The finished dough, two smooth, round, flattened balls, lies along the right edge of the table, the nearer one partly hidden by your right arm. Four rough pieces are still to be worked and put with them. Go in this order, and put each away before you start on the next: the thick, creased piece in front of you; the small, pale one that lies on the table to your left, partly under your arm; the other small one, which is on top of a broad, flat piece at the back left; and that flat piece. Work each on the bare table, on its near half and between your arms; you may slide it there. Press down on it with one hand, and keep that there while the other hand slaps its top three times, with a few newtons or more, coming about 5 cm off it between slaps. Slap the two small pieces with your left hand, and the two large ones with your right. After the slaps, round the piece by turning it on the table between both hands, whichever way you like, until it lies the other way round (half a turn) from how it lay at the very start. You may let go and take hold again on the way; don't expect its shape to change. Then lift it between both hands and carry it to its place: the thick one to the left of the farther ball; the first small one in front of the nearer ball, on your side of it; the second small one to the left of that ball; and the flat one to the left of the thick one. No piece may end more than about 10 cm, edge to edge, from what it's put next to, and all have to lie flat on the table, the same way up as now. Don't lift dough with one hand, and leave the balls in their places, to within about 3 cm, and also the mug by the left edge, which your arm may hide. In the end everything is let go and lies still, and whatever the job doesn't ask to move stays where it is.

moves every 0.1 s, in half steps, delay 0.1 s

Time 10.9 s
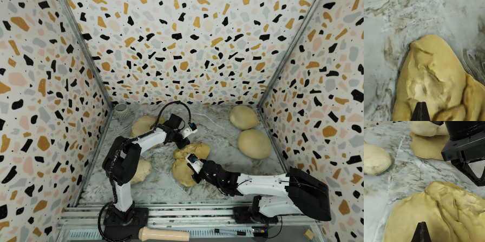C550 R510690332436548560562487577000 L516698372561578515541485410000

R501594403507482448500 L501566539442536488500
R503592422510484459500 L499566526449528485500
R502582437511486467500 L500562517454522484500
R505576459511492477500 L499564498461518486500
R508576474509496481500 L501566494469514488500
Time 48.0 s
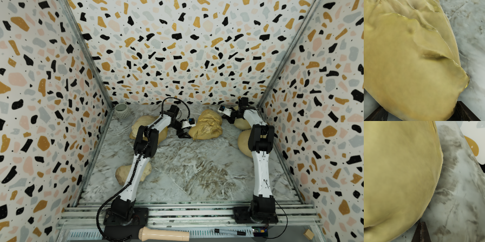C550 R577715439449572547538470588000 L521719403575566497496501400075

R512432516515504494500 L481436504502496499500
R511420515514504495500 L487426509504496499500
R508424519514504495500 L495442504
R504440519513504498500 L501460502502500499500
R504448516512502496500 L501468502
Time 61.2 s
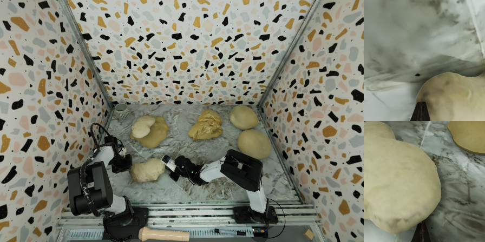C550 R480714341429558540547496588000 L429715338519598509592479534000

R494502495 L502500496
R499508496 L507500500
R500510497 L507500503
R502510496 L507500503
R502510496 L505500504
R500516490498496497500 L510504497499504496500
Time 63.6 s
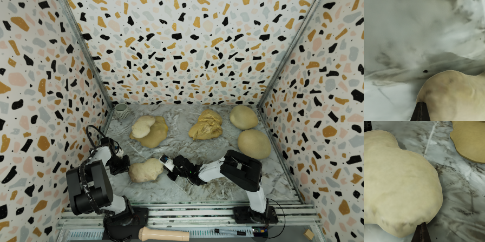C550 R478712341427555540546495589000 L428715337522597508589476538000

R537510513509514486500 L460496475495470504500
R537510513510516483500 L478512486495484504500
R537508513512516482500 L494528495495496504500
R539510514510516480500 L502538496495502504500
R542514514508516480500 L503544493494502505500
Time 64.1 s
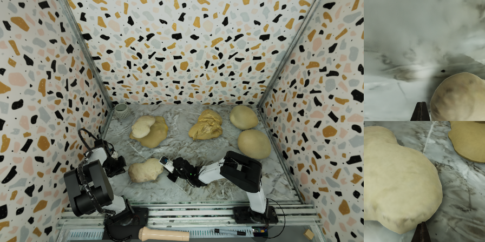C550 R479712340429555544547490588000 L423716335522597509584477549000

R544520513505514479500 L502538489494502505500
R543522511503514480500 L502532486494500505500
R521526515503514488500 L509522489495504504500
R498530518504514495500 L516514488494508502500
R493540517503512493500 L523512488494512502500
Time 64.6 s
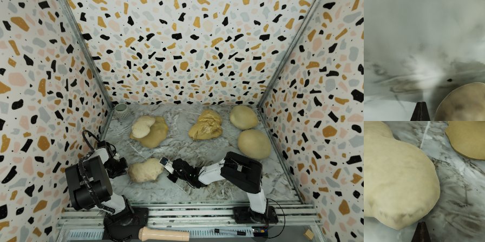C550 R479713340432557547549486586000 L424720335522597506585478548000

R492552516499512491500 L525512487494512502500
R499556506496508488500 L527512486493510500500
R503558493491504484500 L537510486494510492500
R490546480490496490500 L549506487496508481500
R478536469488488497500 L561504486496506474500
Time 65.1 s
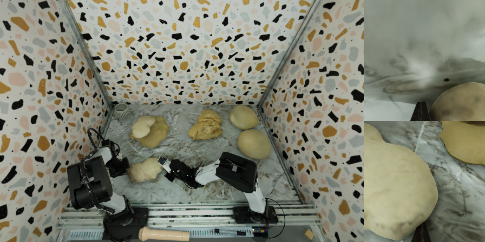C550 R477714343434554553553484583000 L425721335518598503589483543000

R461516459489480505500 L574500483497506465500
R445498448489474513500 L588496481497506458500
R447498450489474513500 L586496482497506458500
R448498451489474513500 L585498481497506458500
R448498451489474513500 L583496482497506458500
R448498451489474513500 L583496482497506458500
R448498451489474513500 L583496482497506458500
R448498451489474513500 L583496482495504459500
R447498450489474513500 L583496482497506458500
R448498451489474513500 L583496482497506458500
R451490459493476515500 L596490483498504452500
R454480467496478515500 L608484482497502445500
R466472470498478518500 L612482491503506449500
R478464474498478521500 L613478500509510451500
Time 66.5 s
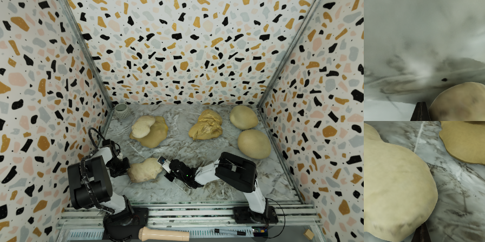C550 R477714343435554553554484583000 L426721335518598503589483543000

R494460475496480525500 L625478506512518455500
R502454472497478527500 L634478512516526457500
R513448473497478530500 L644476519518532457500
R520444476495480531500 L650474523521536458500
R526446481495482531500 L655474531521540458500
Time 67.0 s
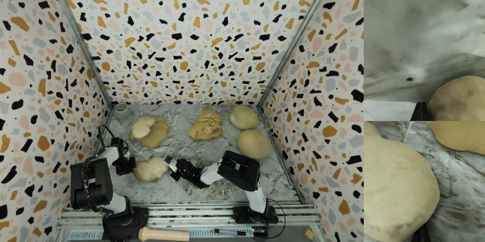C550 R486716345434554553555487582000 L435720337518598504594482530000

R527446483495482531500 L657472537522542459500
R528448485496484532500 L660472540521542458500
R529448486498484531500 L662470543521542458500
R528450487498484531500 L664468547523542456500
R529450489498486531500 L667466550526542457500
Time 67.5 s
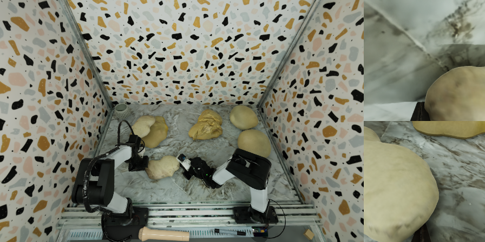C550 R502716347434552554559492580000 L452720340518598504598482505000

R529452489499486530500 L669462550526540457500
R531452488499486530500 L672460554527540456500
R532454489501488529500 L675458554529540455500
R532456489501488529500 L679454553528540453500
R531458492501490529500 L683452553529538452500
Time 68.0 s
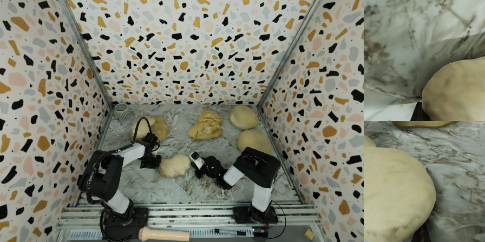C550 R518716349435550557565498576000 L468720343519598503597482486000

R531460492503490528500 L686448553528538450500
R526466491502490526500 L681446549528536450500
R521470488501490522500 L676446548527534448500
R507476485500488520500 L660446545527530448500
R499484481497486517500 L650444544527526448500
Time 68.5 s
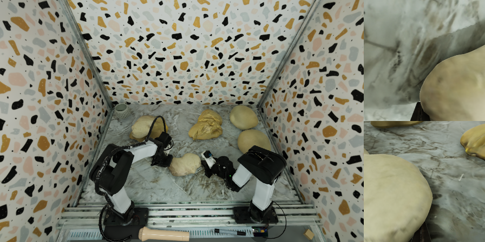C550 R533716351438548563572503569000 L483719345520598503594482472000

R502488489498492511500 L586464517513516466500
R510492497499500506500 L527482490501506484500
R521492502498506501500 L492486476496500495500
R539494506496514498500 L465490461492494503500
R541492502493514497500 L467478467494496502500
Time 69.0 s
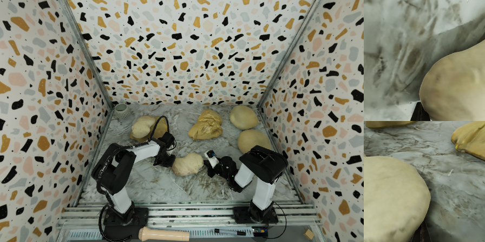C550 R536716352439547564574504567000 L485719344520598503593481470000

R539496496491512494500 L474470477500498500500
R526498488485508489500 L488456504518504494500
R518498484479506485500 L501444519533510488500
R501484477477502482500 L529416533565522478500
R487476475478500479500 L553392546591530469500
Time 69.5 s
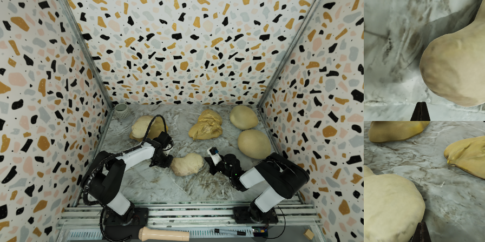C550 R537706352439544566575504567000 L483711343524597509592480467000

R477478472479498478500 L572382552608532462500
R480488472481500477500 L585376557613532458500
R488504477481502477500 L577396555604524460500
R491506484485504479500 L567406552595518461500
R496512491488506479500 L558424549585512464500
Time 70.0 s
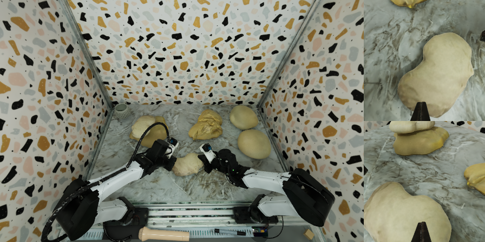C550 R525693348433546558567503574000 L495695346550573547579485440000

R495516494489506481500 L554432545579508465500
R496524495489506481500 L549428541576506465500
R498532497489506481500 L543424536570504464500
R500536500490508483500 L535422531564502466500
R501536502490508483500 L530420528560500467500
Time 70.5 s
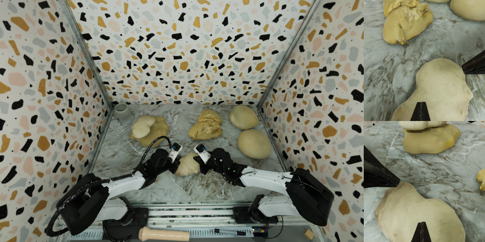C550 R519692344433551553563502578000 L503693349562549561572495431000

R505530506495510486500 L524432520549500472500
R505522511499510491500 L516444516542498477500
R514532509497510490500 L509458513533498481500
R520540508497510490500 L505470511527498486500
R521534509497510490500 L503470510519498489500
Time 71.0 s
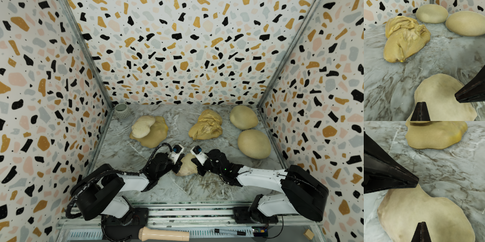C550 R517694343433554552562501579000 L507692351567534566571499429000

R523528508497510490500 L501466509516498488500
R525526507497510490500 L500462507516498488500
R525526507497510490500 L499462508517496490500
R525526507497510490500 L500464507516496491500
R525526507497510490500 L499466508516496491500
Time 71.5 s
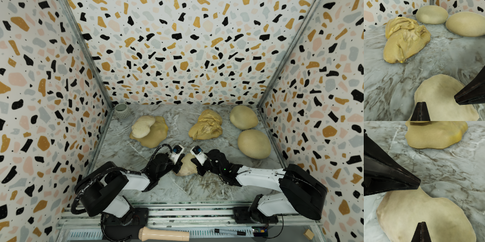C550 R517695343433554552562501579000 L508692351567533567571500429000

R525526507497510490500 L499466508516498491500
R524526505496508491500 L499468506514498492500
R518524502496506491500 L499474506511498492500
R513518501495504494500 L500480503508498494500
R508514501496502495500 L500484503506498495500
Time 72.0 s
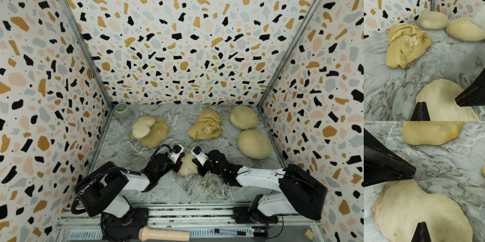C550 R518696344436556553564499577000 L508689352567528568571501430000

R504510499 L500492503
R503506500 L500496500
hold
hold
L500504497
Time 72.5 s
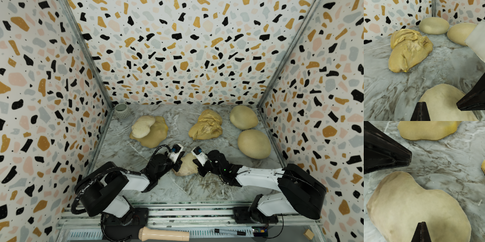C550 R519698344438558553565499576000 L507687353567525570572501430000

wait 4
R496508501 L494502502497498500500
R492520503502502503500 L487502507496494498500
R492528503 L486502508496494498500
R492526503502502503500 L487500507498494497500
R500526497499502498500 L492500503
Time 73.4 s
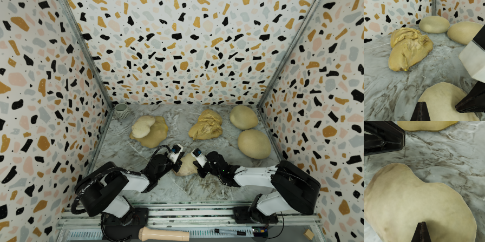C550 R520703344439560552565499576000 L507688352567525570572502431000

R512542489491502491500 L497500502499498498500
R537578466480502475500 L498496504
R562612446468502462500 L498494504
R585638426457502450500 L498494504
R605662407447502437500 L498494504
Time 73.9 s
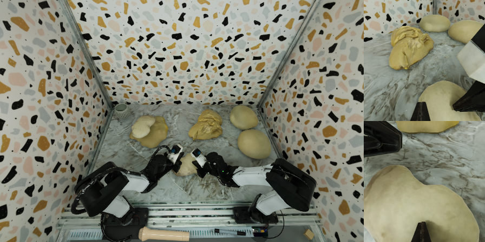C550 R519704344438558553565499576000 L507689352566526570572502431000

R604658408448502439500 L498494504
R605656410448502439500 L500494503
R603654411449502440500 L500494503
R602654409449502440500 L500496503
R602652409449502440500 L500496503
R603650411449502440500 L500496503
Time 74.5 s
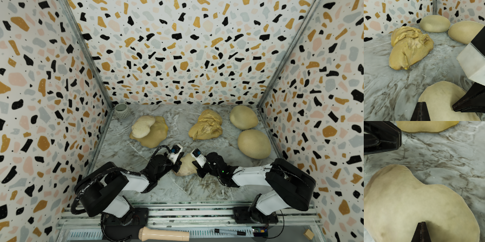C550 R519705344438558553565499576000 L507688352566526570572501431000

R603652411449502440500 L500496503
R603654411449502440500 L500496503
R602652409449502440500
R602650409449502440500
R603652411449502440500
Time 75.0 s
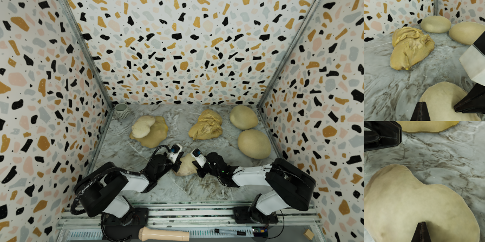C550 R519705344438558553565499576000 L506688353566525571573501432000

R605654410449502440500
R603652411449502440500 L484568482475500523500
R602652409449502440500 L466638460450500546500
R602652409449502440500 L446676438434500560500
R603652411449502440500 L432686423428500564500
R603652411449502440500 L438644431441500552500
R603654411449502440500 L449606443455500540500
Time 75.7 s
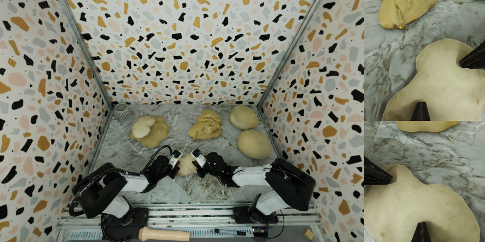C550 R519705344438558553565499576000 L501706347558554561573500431000

R603654411449502440500 L472560468478500521500
R602652409449502440500 L496514495500500500500
R602650409449502440500 L512464513520500483500
R603650411449502440500 L529414531537500466500
R603652411449502440500 L534372537550500454500
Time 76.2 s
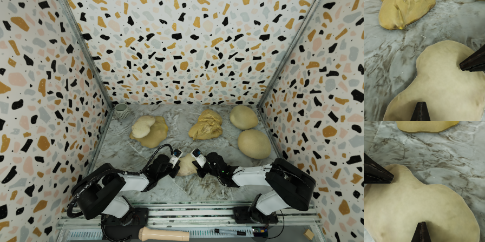C550 R519705344438558553565499576000 L502703348559551563573500431000

R602654409449502440500 L533350535559500448500
R603654411449502440500 L516418516533500471500
R603652411449502440500 L503492500506500495500
R602650409449502440500 L477598472468500528500
R602650409449502440500 L459670450443500551500
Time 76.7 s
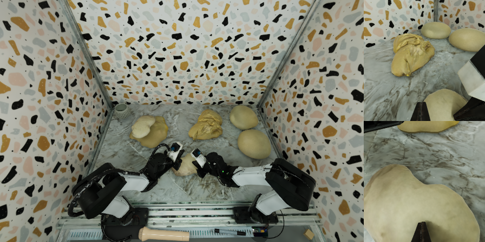C550 R519705344438558553565499576000 L507685353566523571573501432000

R603652411449502440500 L440700430428502564500
R603654411449502440500 L425706413424502569500
R602654409449502440500 L431664422438500557500
R602652409449502440500 L442622433454500543500
R603650411449502440500 L471560467480500520500
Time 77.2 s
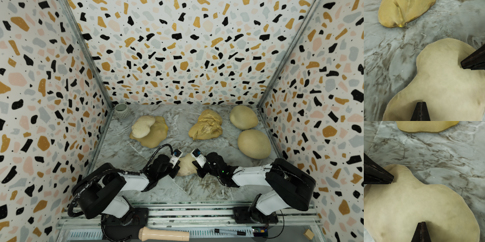C550 R519705344438558553565499576000 L501706347557555561573500432000

R603650411449502440500 L497516492500500500500
R603652411449502440500 L513466511520500483500
R603654411449502440500 L528416529537500466500
R604654408449502440500 L535372534550500454500
R602652409449502440500 L533348533557502449500
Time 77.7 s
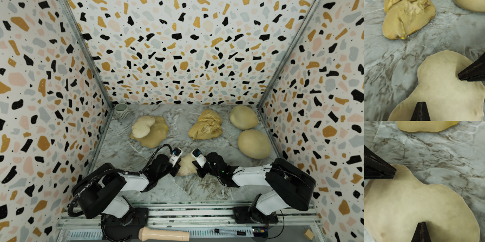C550 R519705344438558553565499576000 L504699350561544566573500432000

R603652411449502440500 L518418514533502471500
R603652411449502440500 L503490500506502495500
R603652411449502440500 L478594474470500527500
R602652409449502440500 L460668452443500551500
R603652411449502440500 L440700430428500564500
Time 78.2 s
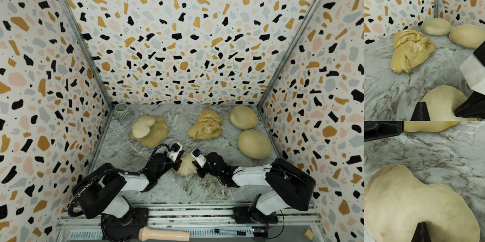C550 R519705344438558553565499576000 L506689353565528570573500432000

R603652411449502440500 L425704413424500569500
R602652409449502440500 L433662420439502556500
R603652411449502440500 L443620435454502543500
R603652411449502440500 L474560467480502520500
R603652411449502440500 L496514495500500500500
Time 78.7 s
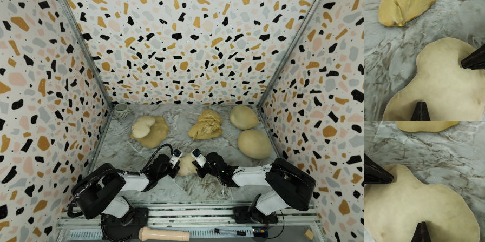C550 R519705344438558553565499576000 L501706347557556561573500432000

R602654409449502440500 L513464511520500483500
R603654411449502440500 L528416529538500468500
R603652411449502440500 L533372535552500455500
R602650409449502440500 L535348534557502449500
R559586448470502465500 L520408518535502467500
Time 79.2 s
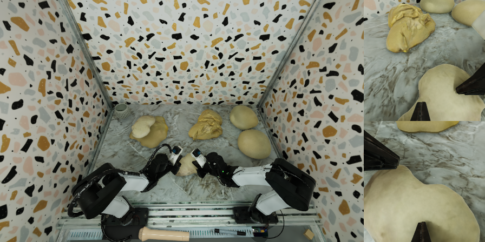C550 R519705344438558553565499576000 L505693352564535568573500432000

R514522485489502488500 L507470503513502488500
R507494493493502493500 L498516494497502502500
R502468499496502498500 L495536489487502509500
R510466500487502492500 L493548483476502515500
R514462502483502490500 L488554477466504517500
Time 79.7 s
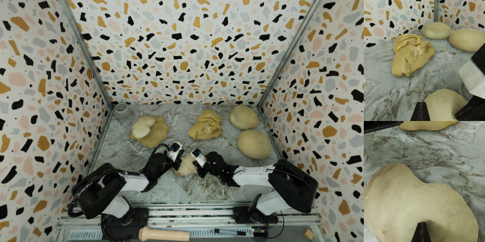C550 R520704344440561552565499576000 L507685353566523571573500432000

R516476508474504484500 L481554467456504522500
R520496508466506477500 L475556462449504525500
R525508507461506474500 L472558454441502528500
R528512505457506474500 L466564446435500530500
R532516504453508472500 L460566438429500531500
